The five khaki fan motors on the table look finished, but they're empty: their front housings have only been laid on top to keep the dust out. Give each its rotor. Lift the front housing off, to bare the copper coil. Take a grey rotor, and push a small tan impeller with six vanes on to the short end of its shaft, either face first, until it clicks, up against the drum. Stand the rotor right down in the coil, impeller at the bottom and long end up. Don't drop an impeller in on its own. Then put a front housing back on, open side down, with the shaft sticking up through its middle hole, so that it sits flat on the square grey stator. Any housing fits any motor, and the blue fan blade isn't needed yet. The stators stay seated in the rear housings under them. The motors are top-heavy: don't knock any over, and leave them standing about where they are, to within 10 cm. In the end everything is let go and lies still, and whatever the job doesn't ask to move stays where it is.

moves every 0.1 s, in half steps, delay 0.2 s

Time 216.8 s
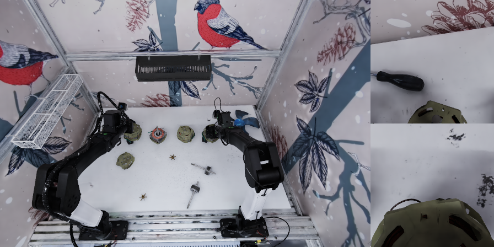C551 R538698398483575563598510515080 L422672398501552586599510492031

R501410496507498501490
R492400491509494502490
R464408481510488500490
R441420474510484500490
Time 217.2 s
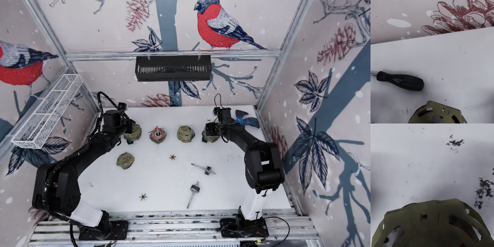C551 R538692398483576562598510515080 L422672398501552586599510492031

R443440473508484499490
R435450472507482498490
R439450474510482497490
R429448474512480497490
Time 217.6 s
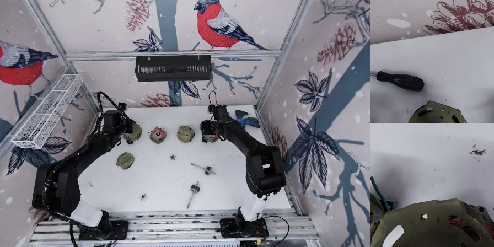C551 R529686395478575562597510523080 L422672398501552586599510492031

R445446479514484498490
R445444482516484500490
R444442481516484500490
R431442478517482498490
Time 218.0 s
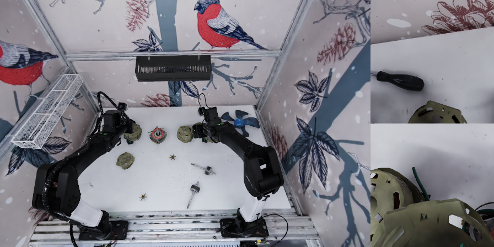C551 R517686391472575559594509533080 L422672398501552586599510492031

R444442484516484500490
R442440487517484501490
R443442488517484501490
R430444485517482498490
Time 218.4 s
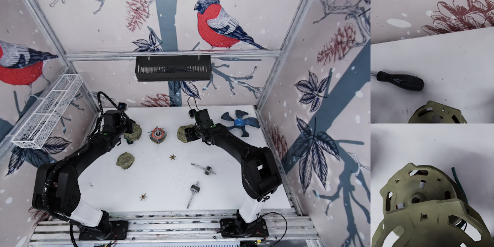C551 R506684386467575558591508541080 L422672398501552586599510492031

R443448488516484500490
R440454489514484498490
R442466487512484497490
R430468485511482496490
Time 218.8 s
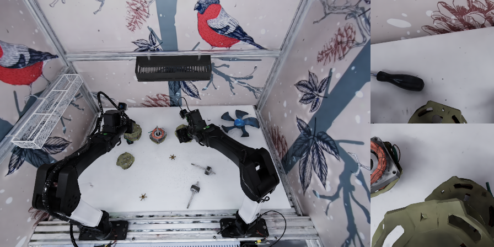C551 R495680383462572558587506550080 L422672398501552586599510492031

R443474488510484497490
R450476489508484496490
R461478492508488496490
R459476493508488496490
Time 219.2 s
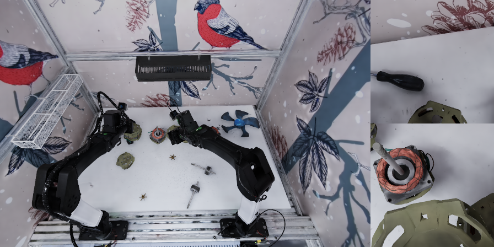C551 R485678380457570557582504557080 L422672398501552586599510492031

R461478492508488496490
R468480492507490498490
R480482497507492498490
R486482499507494498490
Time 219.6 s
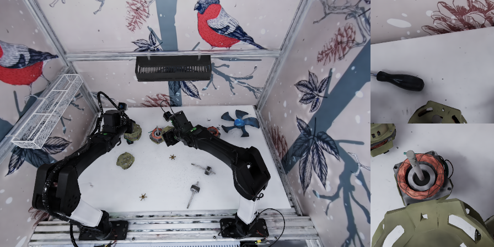C551 R478677378454570555579502562080 L422672398501552586599510492031

R486480502507494498490
R483478502507494498490
R482478501507494498490
R483480499507494498490
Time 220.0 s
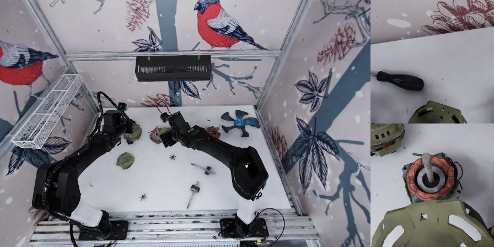C551 R475677377453570554577502564080 L422672398501552586599510492031

R488482499505494497490
R494482501504496498490
R499482504
R500482503
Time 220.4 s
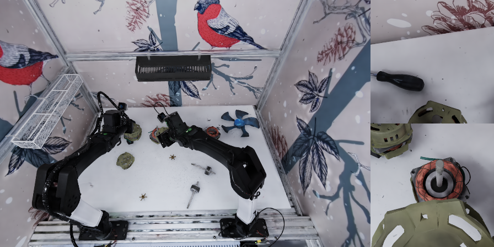C551 R472676376452569554576501565080 L422672398501552586599510492031

R500484503
R500484503
R500484503
R500488503
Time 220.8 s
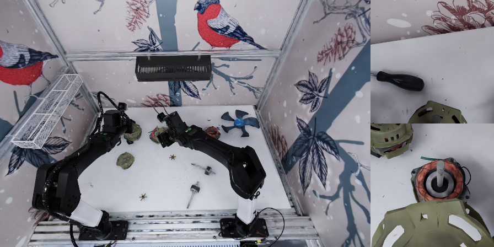C551 R472676376452570554575501566080 L422672398501552586599510492031

R502492501
R502496501
R502496501
R502496501
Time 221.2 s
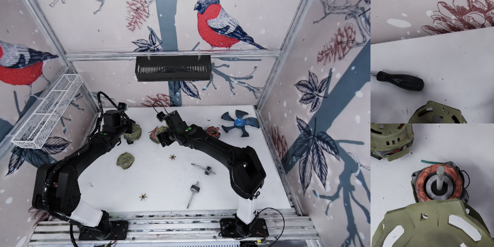C551 R472675377452569554575500566080 L422672398501552586599510492031

R502496501
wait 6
R490490525
R478482551502502501490
R460488567
R456514565
R464538548493498492490
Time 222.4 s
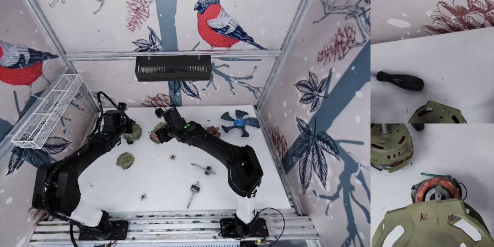C551 R469669381451566557575499566080 L422672398501552586599510492031

R472554532492498491490
R480554522492498494490
R485550516494498495490
R486544514
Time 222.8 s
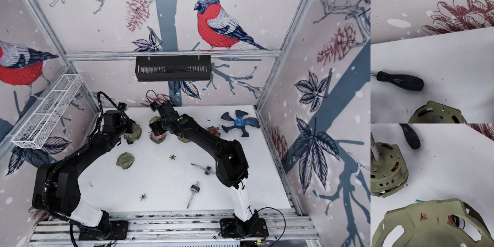C551 R463671390451566557575499566080 L422672398501552586599510492031

R487538513
R490536513
R491536511
R493532509
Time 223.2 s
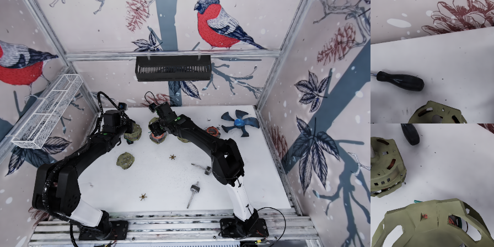C551 R461675392452568556575498566080 L422672398501552586599510492031

R493532509
R493534509
R494534508
R495534506
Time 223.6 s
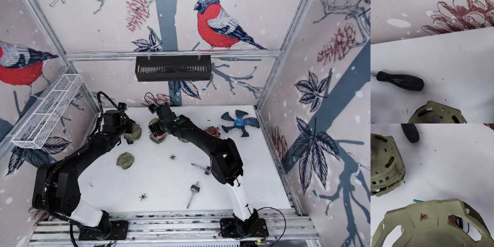C551 R461676392452568556575498566080 L422672398501552586599510492031

R496536505
R498538503
R498538503
R498538503
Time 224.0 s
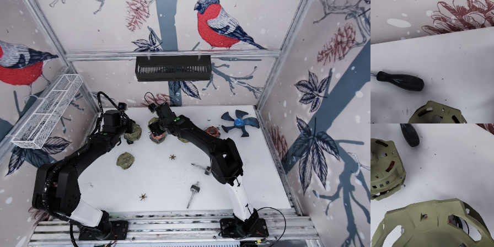C551 R460676393452567557575498566080 L422672398501552586599510492031

R499536502
R500524500
R500508500
R497494500
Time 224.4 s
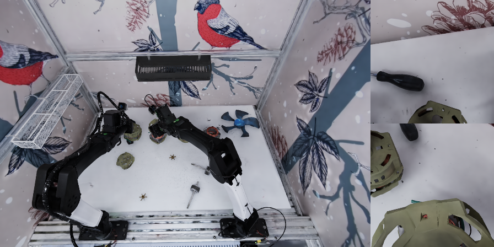C551 R460681393453569556575498566080 L422672398501552586599510492031

R497492500
R498494499
R500494500
R500496500
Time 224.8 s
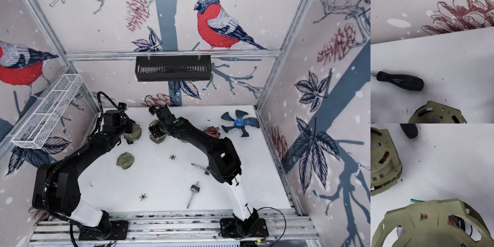C551 R460681394453568555575498566080 L422672398501552586599510492031

R500496500
R500496500
R500496500
R500496500
R500496500
R500496500
R500496500
R500496500
R500496500
R500496500
R500496500
R500500500
R500504500
R499510502
R499516502
R499518502
R498526503
R500532503
R500534503
R499538504
R499540504
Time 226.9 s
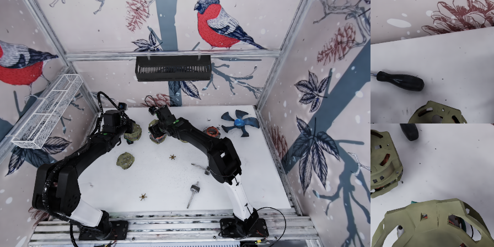C551 R460682394452568556575498566080 L422672398501552586599510492031

R498542506
R499548504
R499552504
R499550504
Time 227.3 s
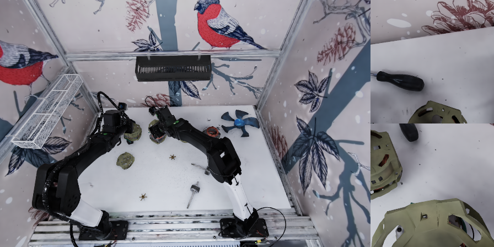C551 R459683394451567556575498566080 L422672398501552586599510492031

R499546504
R501544506
R501542506
R501546506
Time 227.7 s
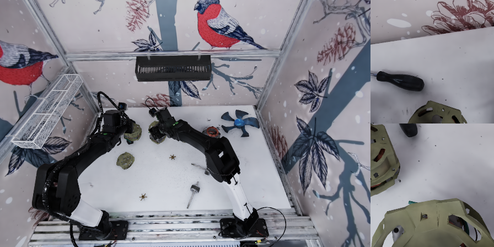C551 R459686395452567556575498566080 L422672398501552586599510492031

R501548506
R502546504
R502546504
R502546504
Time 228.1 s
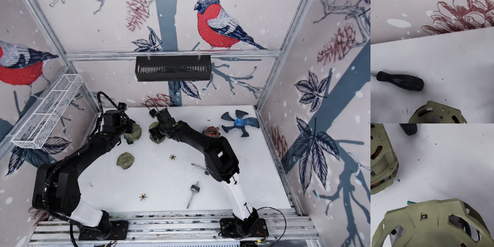C551 R459689395452567556575499566080 L422672398501552586599510492031

R502544504
R502546504
R502546504
R502546504
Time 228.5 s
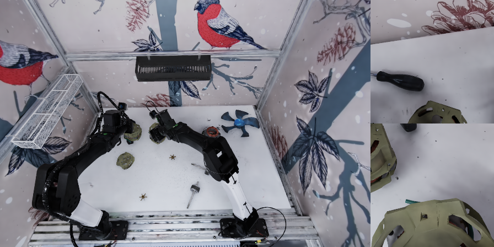C551 R459691396452567556575499567080 L422672398501552586599510492031

R502544504
R503542502
R503538502
R503532502
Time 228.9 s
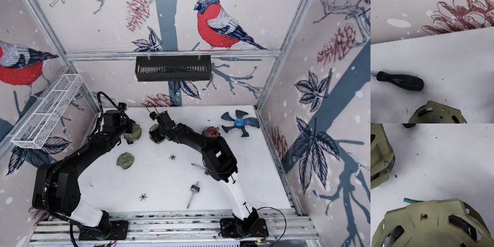C551 R458694396452567556575499567080 L422672398501552586599510492031

R504530501
R504530501
R504530501
R504526501
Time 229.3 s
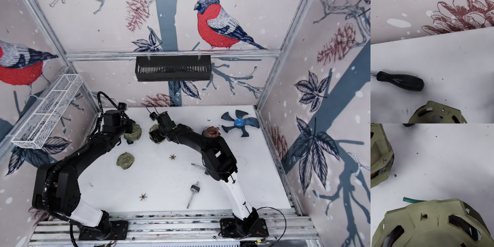C551 R458695396451567556575499567080 L422672398501552586599510492031

R503518500
R503506500
hold
hold
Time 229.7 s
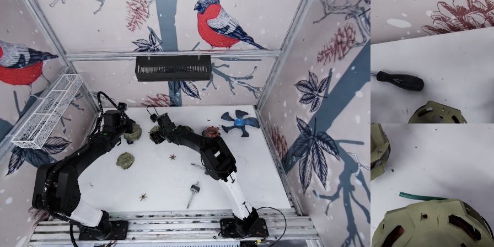C551 R458698396452568555575499567080 L422672398501552586599510492031

R501502498500500500514
R501502498500502500514
R501502498500502500510
hold
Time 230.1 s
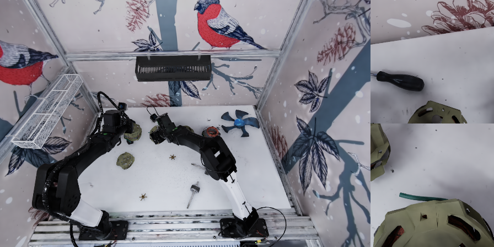C551 R458698396452568555575499567087 L422672398501552586599510492031

R502492497
R502482497
R503462492
R506442489
R517416478 L513504490497500500535
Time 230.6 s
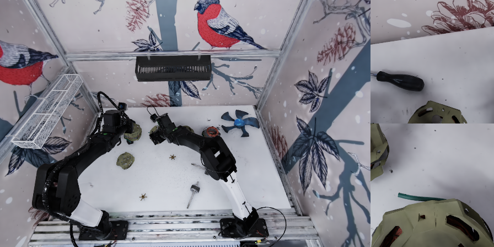C551 R459698396452568556575498566092 L422672398501552586599510492031

R526390467 L526508480494502501535
R522392472 L520508481494502501518
R531398461 L534514463490502500500
R540418453 L541518448487502500500
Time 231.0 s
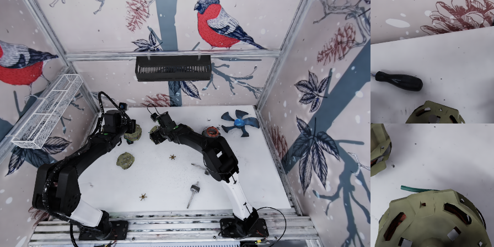C551 R461692394453569555575498566092 L423672398502552585599510491065

R545440446 L543520439484502500500
R549440457 L550524430483502502500
R552440472498504499500 L547526428480500502500
R559446480497506500500 L548532423479500504500
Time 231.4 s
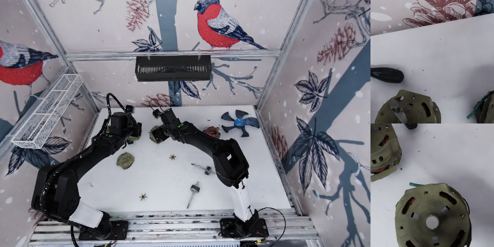C551 R465682389452568556575498566092 L432674393506555583599510486065

R548458484497506500500 L528528438482498504500
R555470498497508500500 L524530437482496504500
R563476511498512499500 L529530434481496505500
R574480523498516499500 L539532424479498504500
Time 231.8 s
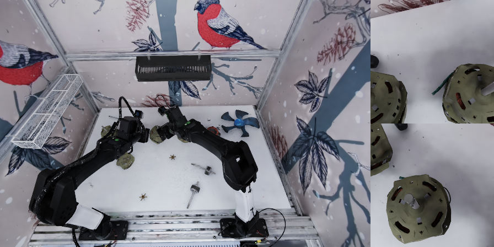C551 R473676388454568558577498564092 L442676385509561579598509481065

R559478516499512502500 L530526437482498504500
R560474517500512503500 L526524439483496505500
R564472520500514503500 L528524435483496505500
R572470529502516501500 L539524429481498505500
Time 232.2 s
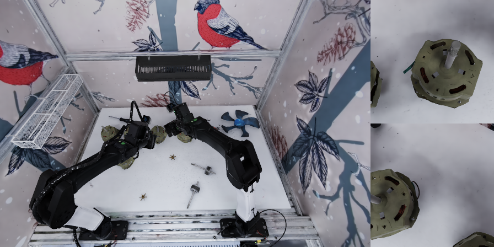C551 R483677393460569560582498557092 L451680376511567573597508478065

R555470521502512501500 L527516443485498503500
R556470519502512501500 L525514446485496503500
R557470522503512502500 L529514447486496504500
R563468527503514502500 L541516438483498505500
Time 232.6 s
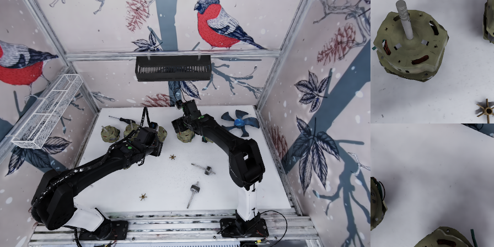C551 R494677399465569563587498550092 L459683367513573567596507474065

R548468520503510502500 L531518451485498506500
R537468514503508502500 L526524451484496508500
R524468511503506502500 L529528447483496509500
R523468510503506502500 L540528437481498511500
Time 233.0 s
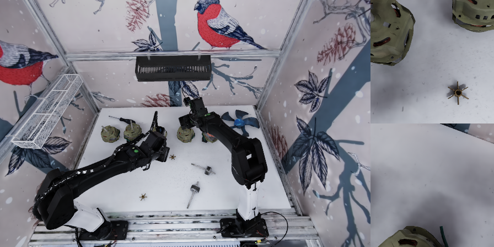C551 R503677404470569566590498543092 L468684360515576563595505470065

R515468507 L528522448485498509500
R510472503 L524522450485496509500
R504474501 L524524447483496509500
R498474499 L537526440481498511500
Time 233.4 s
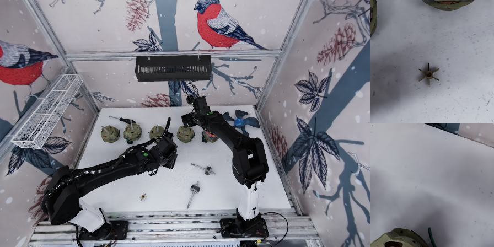C551 R506676406472569567591498540092 L476687352516581557594504467065

R498474499 L525524449485498509500
R500476497 L524526447484498510500
R500480497 L525526446483498509500
R499486494 L538528439480500510500
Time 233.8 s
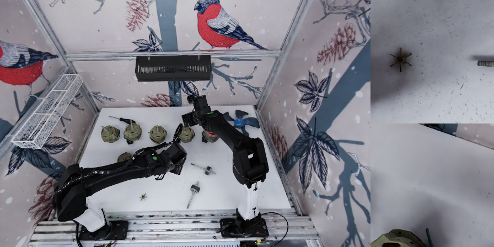C551 R507675406472568567592498540092 L485689344517584551594503465065

R499488494 L528524445483500509500
R500488497 L526526441483500509500
R498488499 L527526440481500511500
R500488500 L535528436479502511500
